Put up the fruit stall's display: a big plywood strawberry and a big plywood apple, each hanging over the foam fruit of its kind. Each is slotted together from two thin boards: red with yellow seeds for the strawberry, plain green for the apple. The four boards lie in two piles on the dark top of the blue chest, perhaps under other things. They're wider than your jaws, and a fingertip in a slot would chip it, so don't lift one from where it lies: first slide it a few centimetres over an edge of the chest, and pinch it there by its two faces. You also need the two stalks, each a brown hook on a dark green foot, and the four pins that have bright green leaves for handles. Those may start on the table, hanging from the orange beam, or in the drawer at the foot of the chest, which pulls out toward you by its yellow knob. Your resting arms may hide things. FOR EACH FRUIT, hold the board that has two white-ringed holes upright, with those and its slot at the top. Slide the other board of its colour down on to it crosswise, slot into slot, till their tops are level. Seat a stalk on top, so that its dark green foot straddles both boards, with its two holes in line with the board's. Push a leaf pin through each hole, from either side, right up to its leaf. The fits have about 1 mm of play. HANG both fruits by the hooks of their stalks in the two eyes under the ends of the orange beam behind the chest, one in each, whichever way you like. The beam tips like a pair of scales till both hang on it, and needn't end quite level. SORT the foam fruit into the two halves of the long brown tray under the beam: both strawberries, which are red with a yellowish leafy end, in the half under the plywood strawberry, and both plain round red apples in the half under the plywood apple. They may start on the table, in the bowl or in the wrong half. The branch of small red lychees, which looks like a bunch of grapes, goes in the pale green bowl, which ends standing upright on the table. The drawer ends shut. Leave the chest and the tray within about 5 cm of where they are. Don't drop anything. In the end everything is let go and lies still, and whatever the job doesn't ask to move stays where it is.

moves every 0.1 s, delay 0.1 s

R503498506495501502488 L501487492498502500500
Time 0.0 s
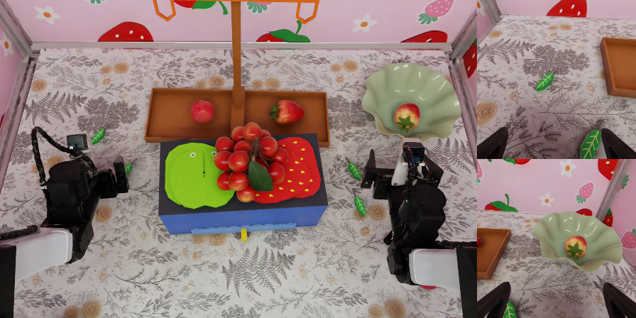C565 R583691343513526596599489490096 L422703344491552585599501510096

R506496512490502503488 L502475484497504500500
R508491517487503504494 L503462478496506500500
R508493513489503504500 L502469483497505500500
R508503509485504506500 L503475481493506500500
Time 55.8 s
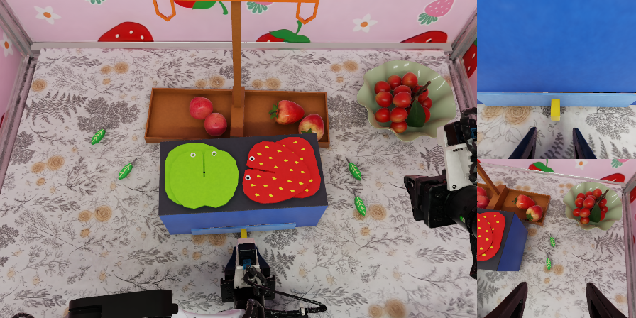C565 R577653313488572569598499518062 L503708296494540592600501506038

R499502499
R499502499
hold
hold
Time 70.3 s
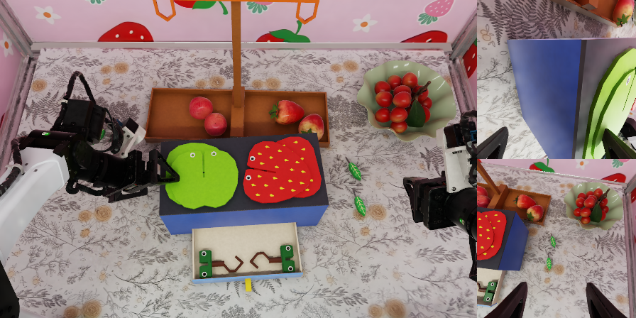C565 R577653313488572569598499518062 L461689323564576508576435503095

L489506490497501501500
L488506490496501501500
L487506490496501501500
L488506490496501501500
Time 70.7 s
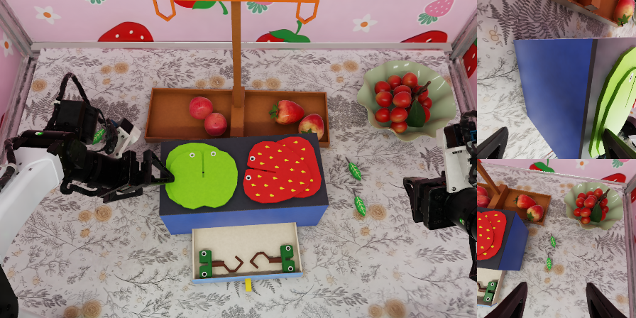C565 R577653313488572569598499518062 L458689323564576508576435503095

L491506491497501502500
L494506491497501502500
L495505492497501501500
L495505492497500501500
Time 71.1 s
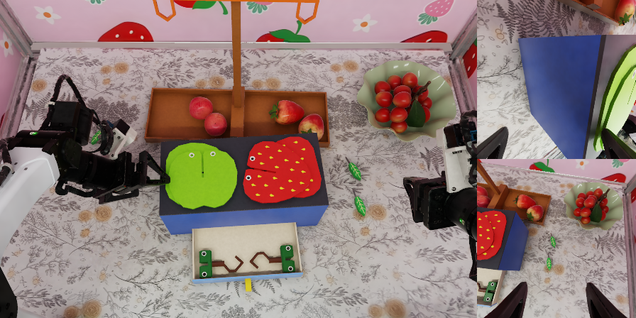C565 R577653313488572569598499518062 L457689323564576508576435502095

L496505492496500501500
L496505493496500501500
L497505493497500501500
L497505495
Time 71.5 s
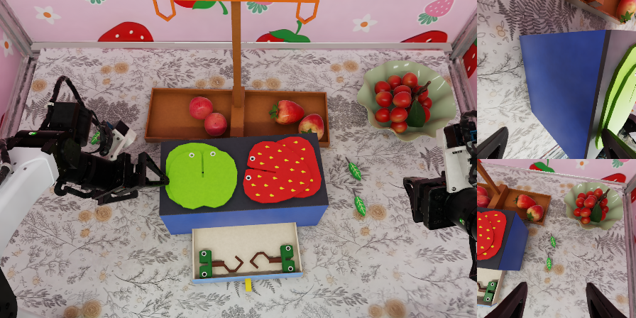C565 R577653313488572569598499518062 L456689322564576507576435503095

L498504497
L499502498
L499502499
L499502499
L499502499
L499502499
L499502499
L499502499
L499502499
L499502499
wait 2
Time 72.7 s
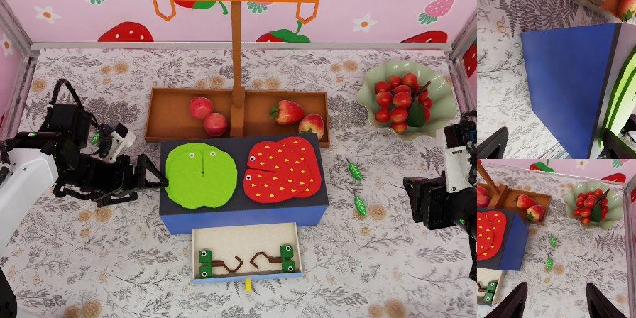C565 R577653313488572569598499518062 L456690321565576506576435504096

L500492500
L500483500
L508482501500500497500
L515482503501500493500
L524483507503500488500
L530484509504500484500
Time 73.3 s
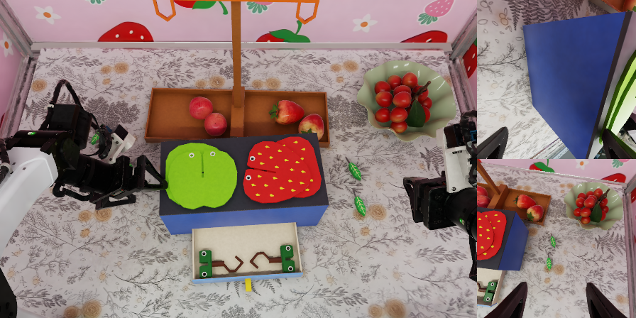C565 R577653313488572569598499518062 L457689320564577504576436506096

L534485510504500481500
L534486510504499480500
L527485510504499483500
L520485510504500487500
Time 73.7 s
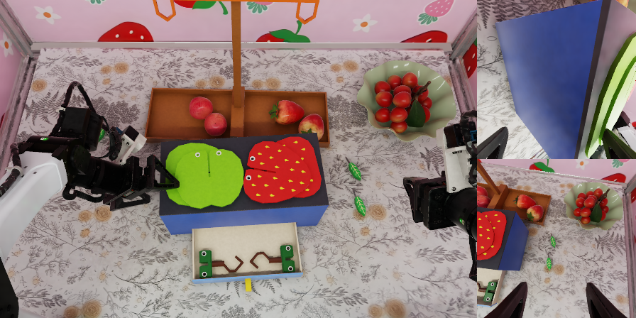C565 R577653313488572569598499518062 L464690320572569504569428506096

L515492510504500490500
L514499509504500491500
L514500507503501492500
L512502507502501493500
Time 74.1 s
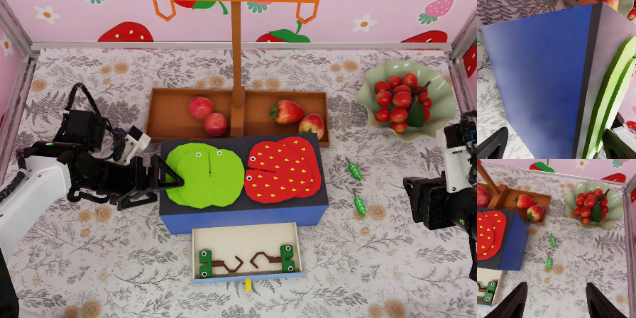C565 R577653313488572569598499518062 L466690321575565507565424505096

L510505506501501495500
L508505505500501496500
L506504504
L505504504
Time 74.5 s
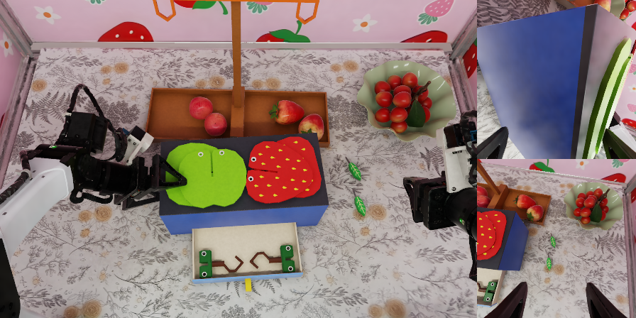C565 R577653313488572569598499518062 L467690322578563507563422503096

L504504504
L501504503
L498504503
L495504503
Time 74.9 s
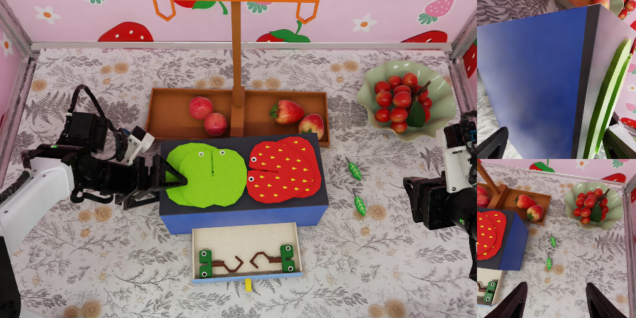C565 R577653313488572569598499518062 L467690322579561506561421503096

L492503502
L490503501
L487503501
L489503501
